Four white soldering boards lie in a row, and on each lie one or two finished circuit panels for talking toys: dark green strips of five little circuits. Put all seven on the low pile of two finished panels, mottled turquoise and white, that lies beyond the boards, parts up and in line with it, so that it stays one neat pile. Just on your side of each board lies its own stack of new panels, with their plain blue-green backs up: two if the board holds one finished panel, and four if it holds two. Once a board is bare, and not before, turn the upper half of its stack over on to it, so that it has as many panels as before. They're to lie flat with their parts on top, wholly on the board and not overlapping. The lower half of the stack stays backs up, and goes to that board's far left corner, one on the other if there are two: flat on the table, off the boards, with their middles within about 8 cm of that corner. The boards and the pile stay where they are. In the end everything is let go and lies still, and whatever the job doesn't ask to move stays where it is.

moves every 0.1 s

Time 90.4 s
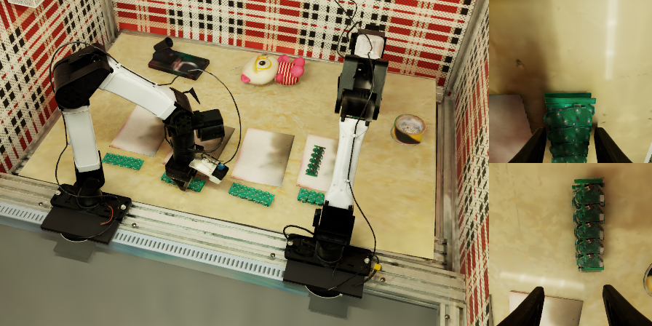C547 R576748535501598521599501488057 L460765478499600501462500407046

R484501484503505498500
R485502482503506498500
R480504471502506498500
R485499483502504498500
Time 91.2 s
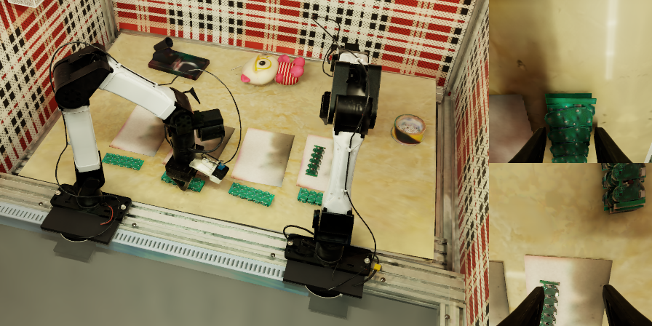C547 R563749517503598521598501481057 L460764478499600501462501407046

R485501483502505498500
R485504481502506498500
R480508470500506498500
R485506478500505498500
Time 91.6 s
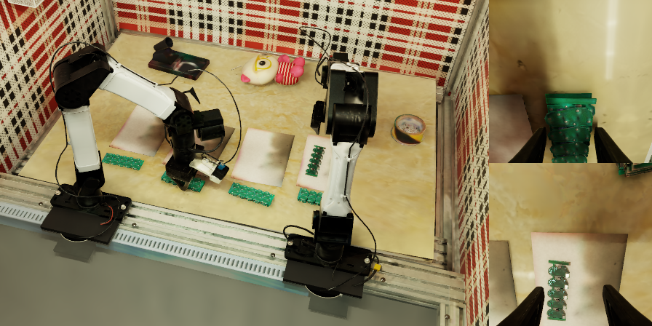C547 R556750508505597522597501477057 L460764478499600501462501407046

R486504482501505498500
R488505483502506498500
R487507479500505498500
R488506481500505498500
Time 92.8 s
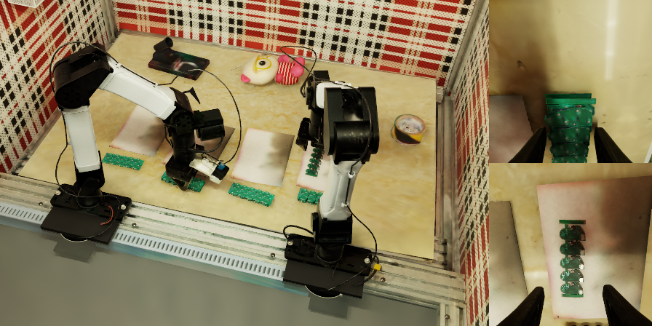C547 R548753495506597523595501470057 L460764478499600501462500407046

R498505495500502497500
R499503497500501497500
R501502500
R502502501
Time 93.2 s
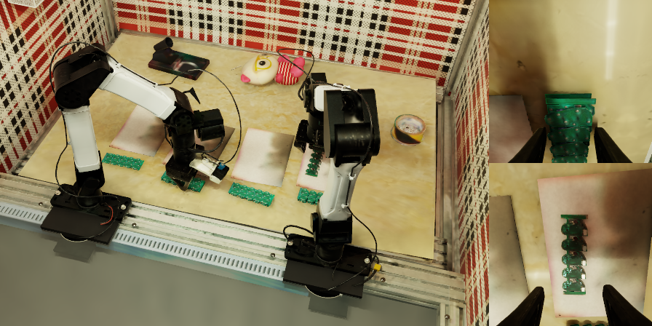C547 R547753494507597523595501469057 L460764478499600501462500407046

R502503500
R502503500
R502503500
R502503499
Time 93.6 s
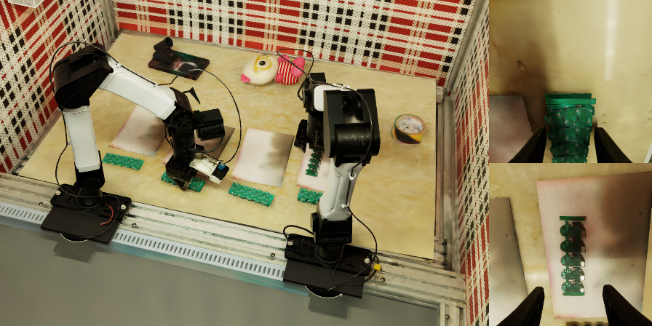C547 R547753494509597524595499469057 L460764478499600501462500407046

R501503499
R500503499
R500503499
R500503499
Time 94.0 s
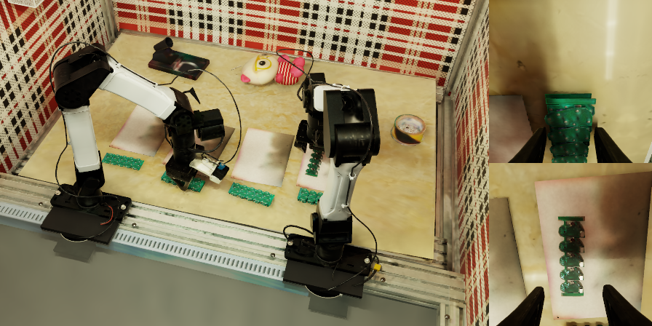C547 R547754494509597524595498469057 L460764478499600501462500407046

R500502499
hold
hold
hold
R501509505499501501500
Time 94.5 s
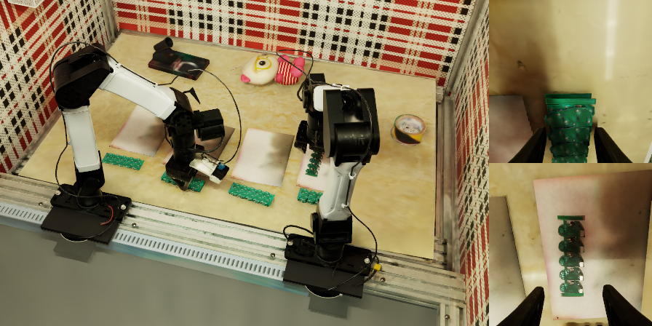C547 R547754494509597523595498469057 L460764478499600501462500407046

R502516509499502501500
R503519512
R501511510
R501508509503502501500 L500500500500500500492
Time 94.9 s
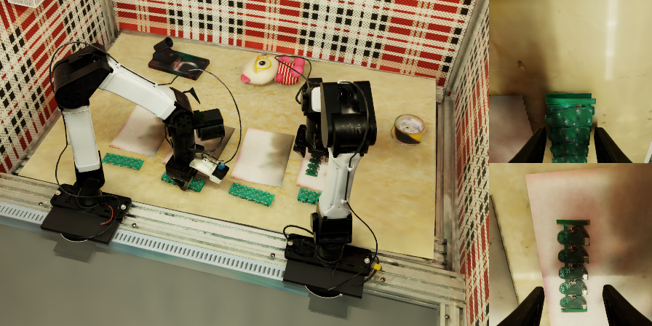C547 R547760496510597520595497469057 L460764478499600501462500407045

R502508506503502501500 L500500500500500500492
R502510504
R502510503
R502507504
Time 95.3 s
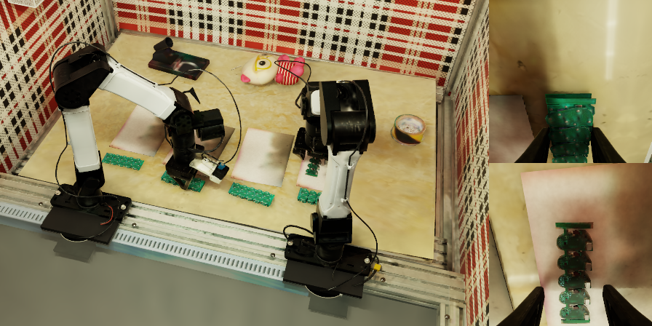C547 R547763497510597521595498468057 L460764478499600501462500407039

R502506504
R502507503
R502508503
R502505502 L500500500500500500490
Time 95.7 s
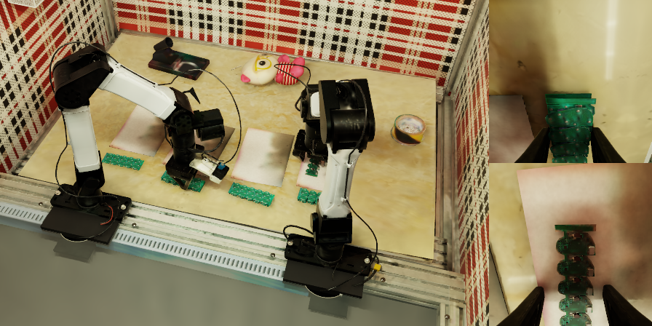C547 R547765497510597522595498468057 L460764478499600501462500407038

R502503502 L500500500500500500490
R502503502 L500500500500500500493
R502503502 L500500500500501500493
R502503502 L500500500500501500493
R502503502
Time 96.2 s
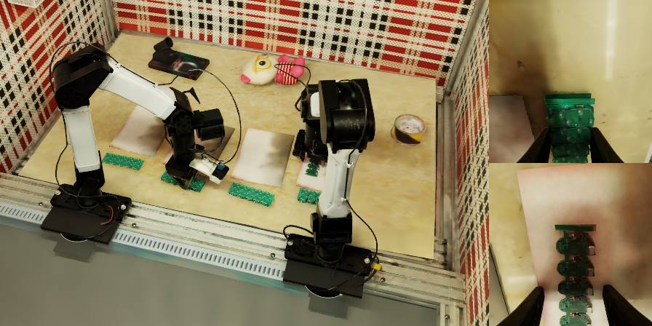C547 R547765497510597522595498468057 L460764478499600501462500408036

R502503502
R502503502
R502503502
R502503502
R502503502
R502503502
R502503502
R502503502
R502503502
R502503503
R502503502
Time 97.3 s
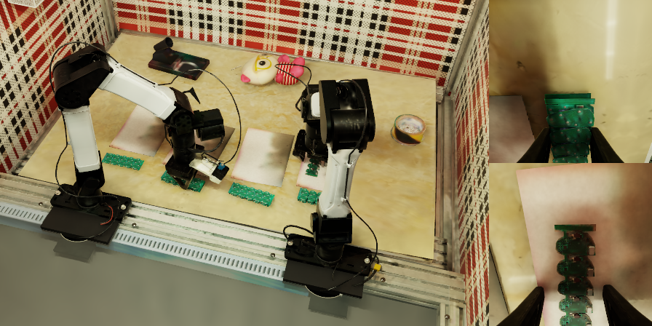C547 R547765497509597522595498468057 L460764478499600501461500408036

R501502501501501500490 L500500500500500500514
R500501501501501500490
R501501500500501499487 L500500500500500500508
R501501499500501499492
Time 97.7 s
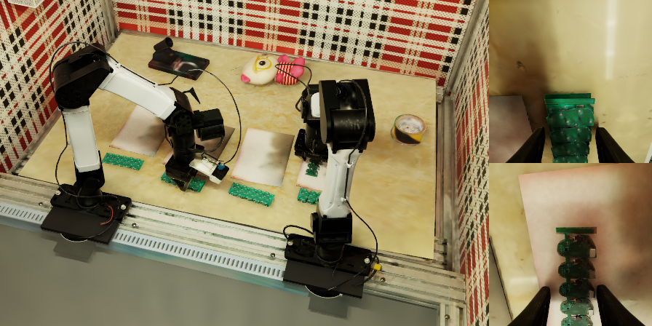C547 R547765498509597523595499467043 L460764478499600501461500408049

R501501498500501499491 L500500500
R501501498499501499494 L500501500
R501501497499500499492
R500501497498500499494
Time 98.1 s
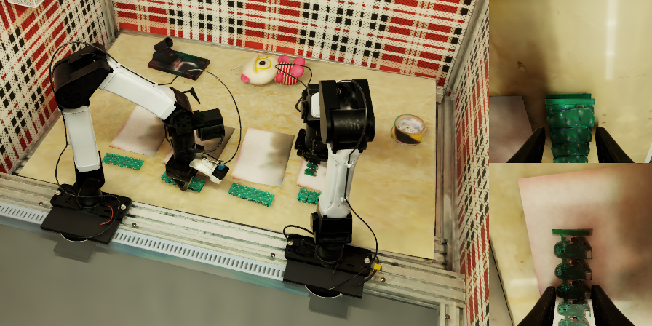C547 R547765498509597524594499467034 L460764478499600501461501408049

R500501497498500500491
R501501496498500500492
R501501497498500500493
R500501497498499499493
R503488501
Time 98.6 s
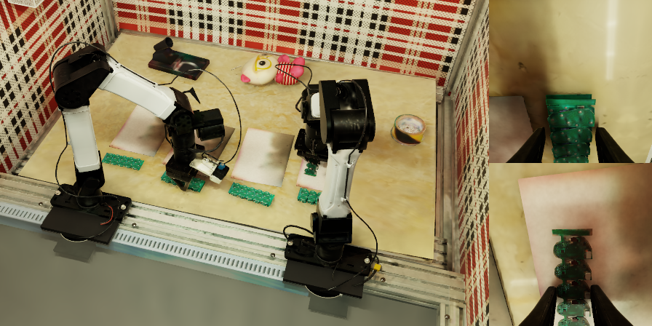C547 R547765498509597524594499467033 L461764478500600501461501408049

R506475505499497500490
R514468517499496500490
R520465529501494500490
R522467535502493501490
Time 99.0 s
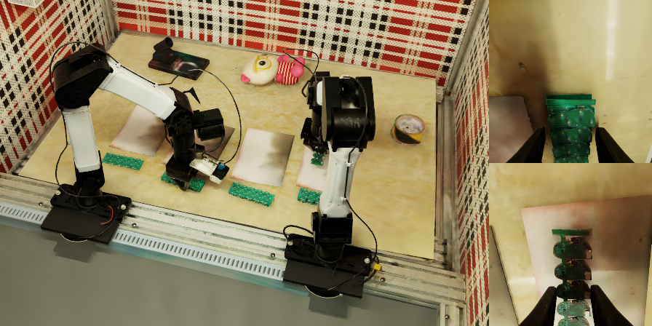C547 R552758503510597522594497467033 L461764478500600501461501408049

R513479523501493501490
R512484522500492502490
R514484526500491502490
R521480537502491502490
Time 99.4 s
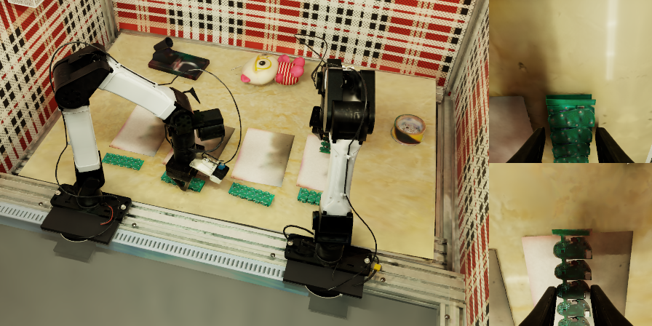C547 R558755511509597520596497472033 L461764478500600501461501408049

R516481530503492502490
R514483528503492502490
R514484529502491502490
R520483537502491502490
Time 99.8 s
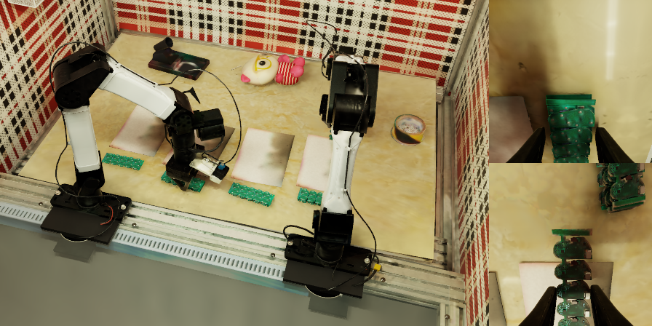C547 R565752520509597521597497476033 L461764478500600501461501408049

R516485529502493502490
R516485528502492502490
R515485528502492502490
R520484537502491502490
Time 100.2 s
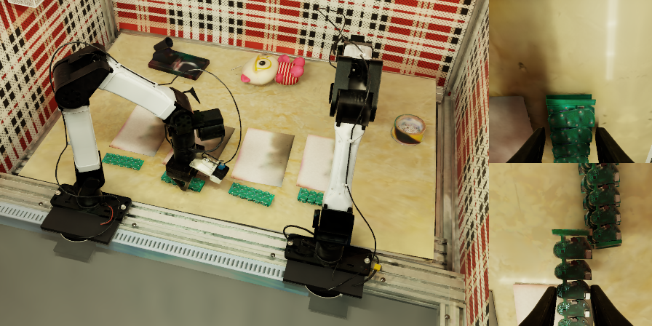C547 R572750530508597521598497481033 L461764478500600501461501408049

R515487527502493502490
R515488526502493502490
R515490524501492503490
R517488531502492503490
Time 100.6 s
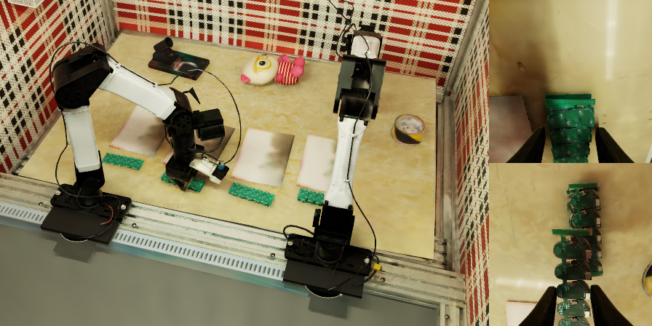C547 R578749540507597522599497485033 L460764478500600501461501408049

R515490525502493503490
R510495517501494503490
R505498512500494503490
R504499512501494503490
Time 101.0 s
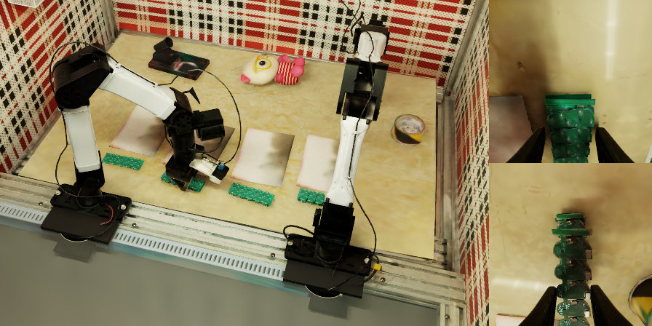C547 R583750546505597522599497489033 L460764478500600501461501408049

R503498510502495503490
R501499506502496502490
R500498504503497502490
R498499505503497502490
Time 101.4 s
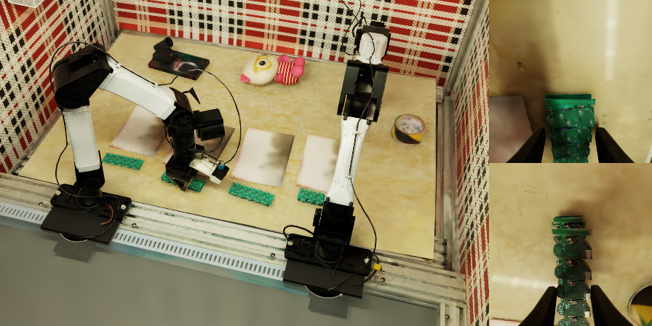C547 R584752547504598521600497491033 L460765478499600501461501408049

R498499505503498502490
R499500506504498502490
R499503506504498502490
R499504506504498502490
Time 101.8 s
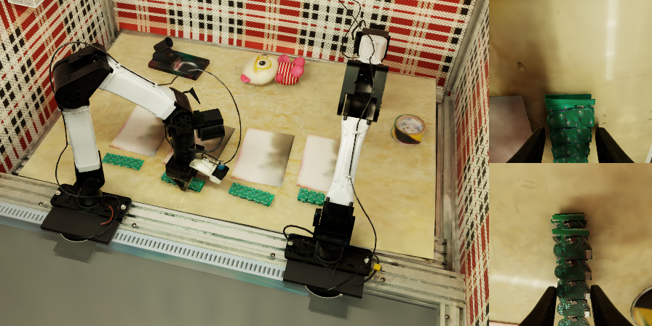C547 R584754546504598519600498491033 L460765478499600501461501408049

R499499507505498502490
R499494509505498502490
R499492509505498502490
R500491508505498501490
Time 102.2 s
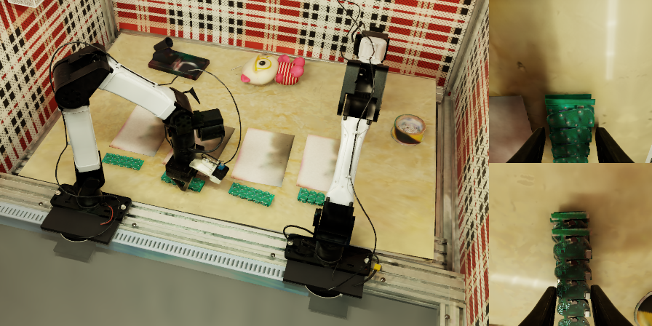C547 R584756546504598519600498491033 L460765478499600501461501408049

R500491508505498501490
R500491508505498501490
R500491508505498501490
R500492506504499501490
R501492505503499500490
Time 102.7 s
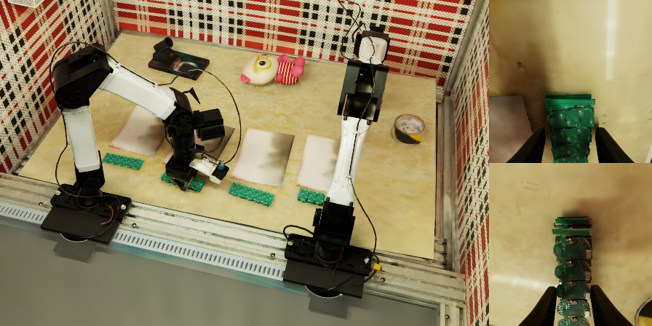C547 R584755547502598522600499493033 L460765478499600501461501408049

R501492503
R500493503
R500496501
R500497500
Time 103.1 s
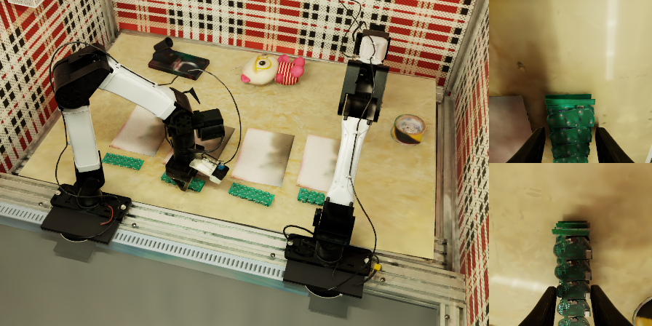C547 R584754548502597523600499493033 L460765478499600501461501408049

R500497500
R500498499
R500498499
R500498499
R499498499
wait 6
R499505499 L500500500500500501495
R499511499 L500500500500500501495
R500513499 L500500500500500500492
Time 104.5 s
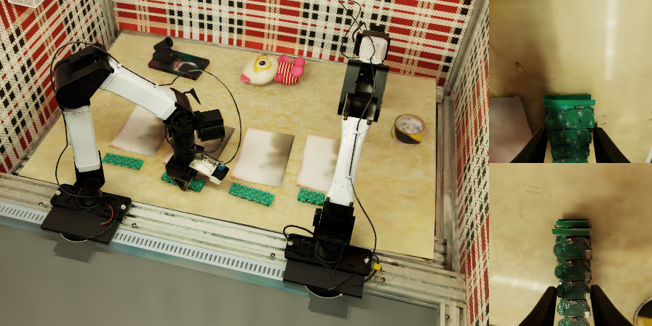C547 R583755547502597522600499493033 L460765478499600501461500408043

R501513501 L500499500500500500495
R501508503 L500498500500500500493
R501505503502501500490 L500498500500500500495
R501504503501501500526 L500498500500500500492
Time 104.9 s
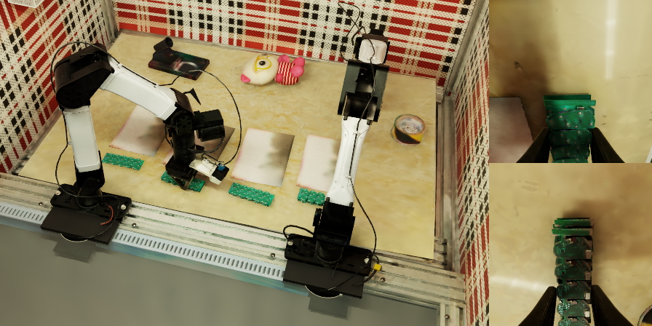C547 R583757547502597523600499493037 L460765478499600501461500408037

R500503502501501500526 L500498500500500500492
R500502502501501500517 L500498500500500500493
R501502502
R500501501
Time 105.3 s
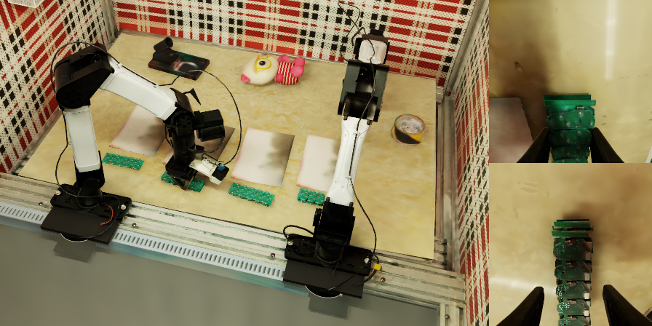C547 R584758548502597523600499493058 L460765478499600501461500408037

R500500501
R500489500
R500478500
R497467498505501504500
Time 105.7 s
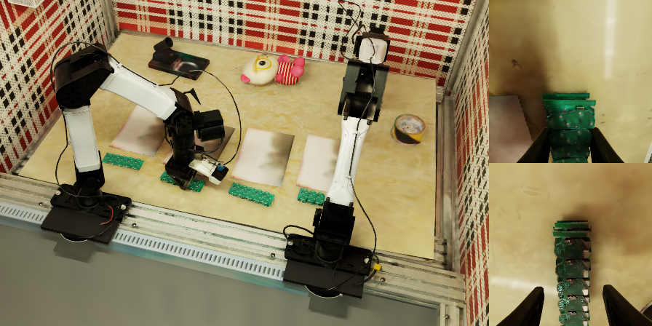C547 R584755548502597525600499492058 L460765478498600500461500408037

R495463497510502507500 L502499501
R484466487514503512500 L503499501
R478468486518504515500 L503499501
R470472487521503517500 L503499501
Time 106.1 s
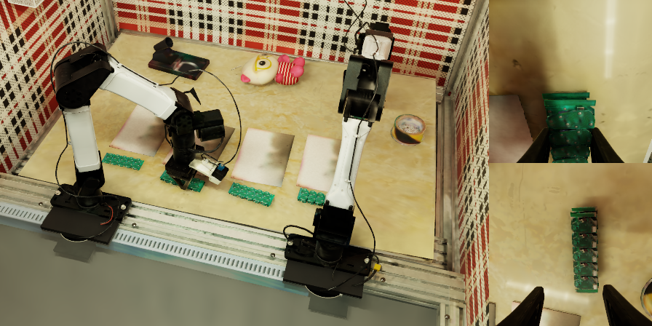C547 R579744541494594535599510489058 L460765478498600500461500408037

R466473493524502519500
R476482503519501514500
R476484503519500515500
R474484501519499516500
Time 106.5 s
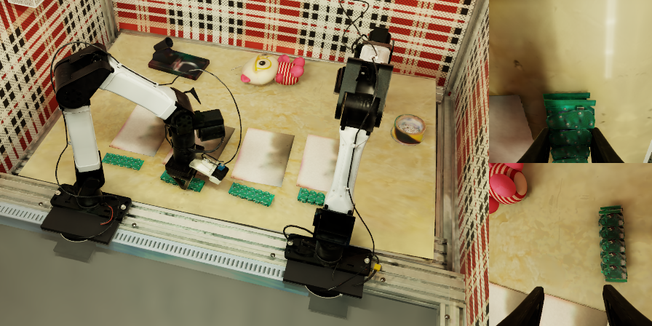C547 R570739537482584550596526491058 L460765478498600500461500408037

R477490496514499514500
R474483496516498515500
R471479498519497517500
R476486496514497514500
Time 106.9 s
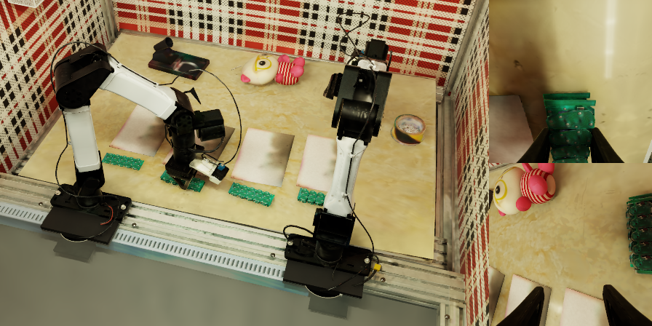C547 R561736531470574560591541495058 L460765478498600500461500408037

R473484495515495516500
R470482496516494517500
R473487494513494515500
R470484493513492516500
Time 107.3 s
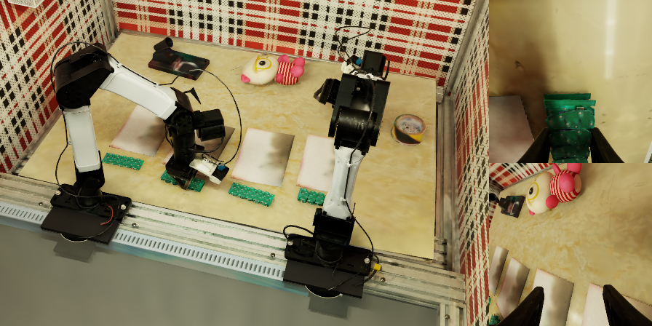C547 R553733527458562566584554502058 L460765478498600501461500408037

R467481493515491517500
R471485493512492514500
R467484491512490515500
R463481491514488516500
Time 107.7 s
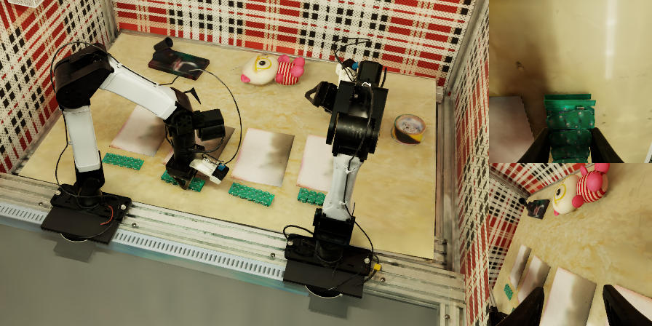C547 R545730522447549569575565512058 L460765478499600501461500408037

R468485491511489514500
R466484488511487515500
R464481488512485515500
R468485489511487513500
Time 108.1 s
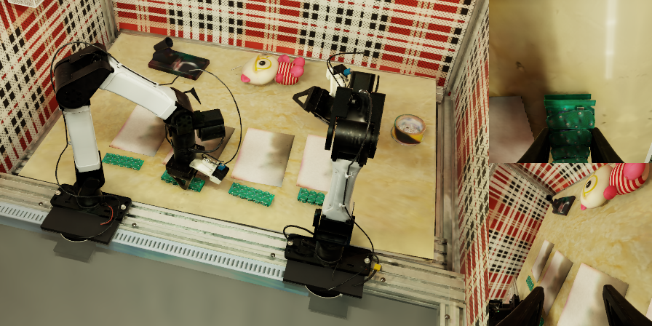C547 R536728517434535566563573524058 L460765478499600501461500408037

R465484487510485513500
R463482486511483513500
R468484487509485511500
R465484485509483511500
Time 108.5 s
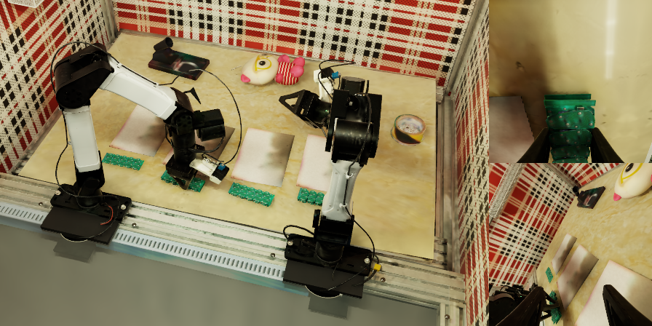C547 R526725513422522559550578537058 L460765478499600501461500408037

R464485484509482511500
R468489486507484510500
R469493488505484509500
R473495490504486507500
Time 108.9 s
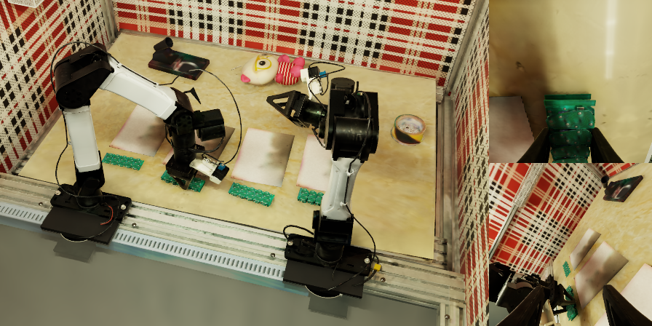C547 R516721509413510548536580549058 L460765478499600501461500408037

R473496490504486506500
R477498491504488505500
R484500494503491504500
R487502497502493503500
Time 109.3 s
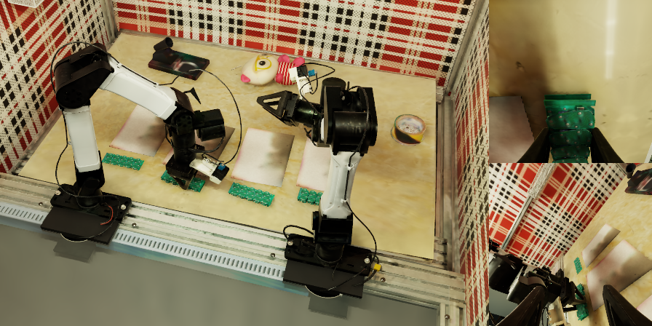C547 R509719506408504538527579555058 L460765478499600501461500408037

R488503498501493502500
R487505499501493502500
R488505500500494501500
R489504502501494501500
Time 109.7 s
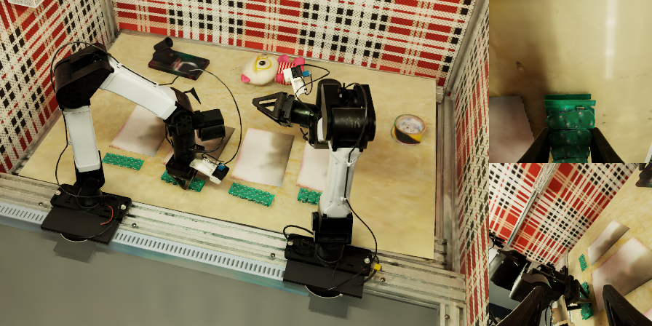C547 R506719505406503533522580556058 L460765478499600501461500408037

R489501503502494501500
R490501504502495501500
R493502504502496501500
R495503504
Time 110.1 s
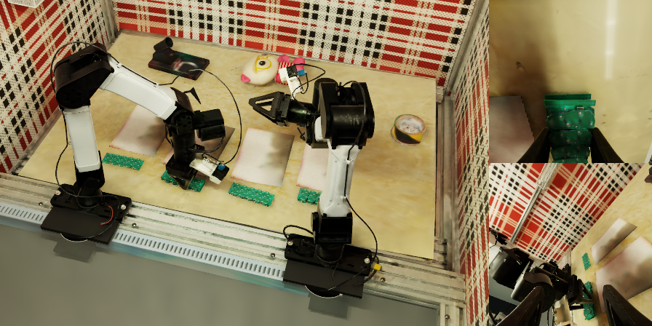C547 R504718504404501529519580558058 L460765478499600501461500408037

R497503505
R497503505
R497503505
R497503505
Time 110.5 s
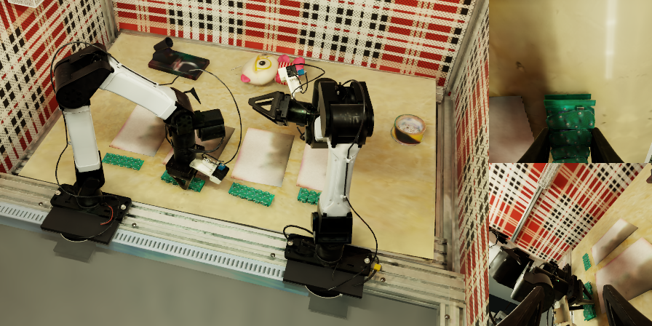C547 R503719505404501529518579558058 L460765478499600501461500408037

R498503504
R499502502
hold
hold
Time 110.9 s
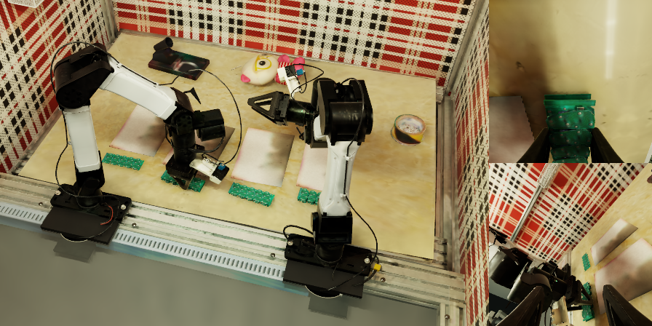C547 R503719505404501528518579559058 L460765478499600501461500408037

hold
hold
L499500500500501500514
L499500499
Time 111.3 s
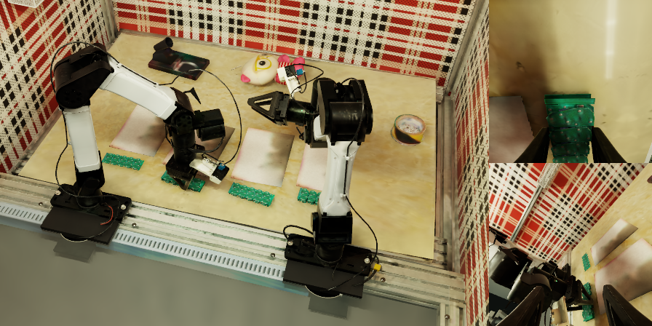C547 R503719505404501528518579559058 L460764478499600501461500408045

L500500499500501500508
L499501499
L499502500
L499502500
L499502500
L499502500
L499502500
L499502499
L499502499
L498502500
L498502500
L498502500
L498502499
L498502499
L498502499
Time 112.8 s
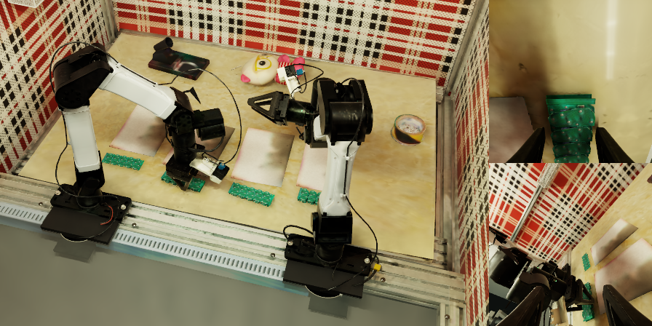C547 R503719505404501528518579559058 L461764478499600501460501408049

L498501499
L498501500
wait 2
L499501499500500500494
L500500499500500500494
L500500500500500500492
L501499501500500500495
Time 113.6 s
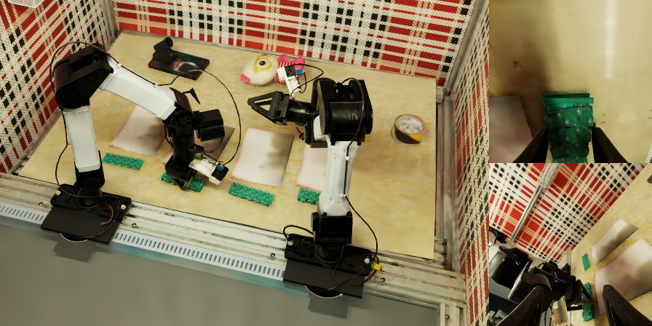C547 R503719505404501528518579559058 L460765478499600501460500408040

L501499501500500500493
L501499500500500500495
L501499500500500500492
L501499500500500500492
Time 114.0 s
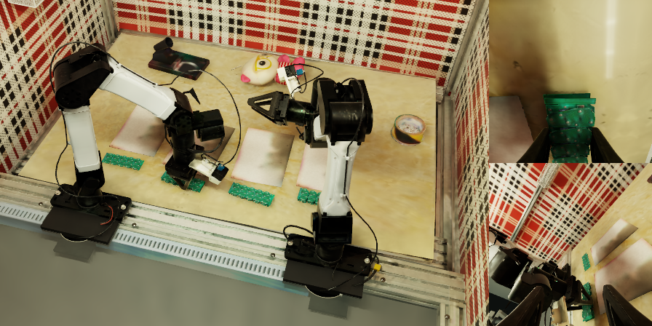C547 R503719505404501528518579559058 L460765478499600501460500408037

L501499500500500500493
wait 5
L501491501500498498490
L501482501499497497490
L502476502497491492490
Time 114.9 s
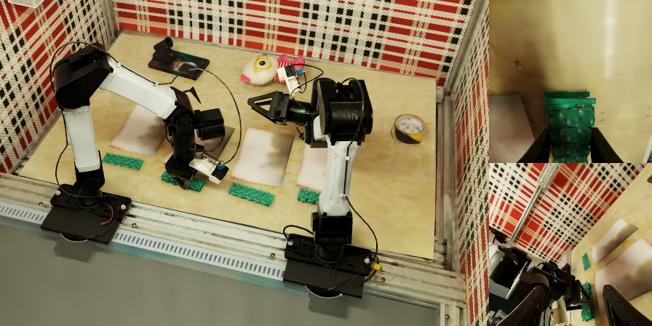C547 R503719505404501528518579559058 L460763478499600500461500408036

L503472503496486487490
L503472505494482483490
L503476504492480483490
L503481503490480483490
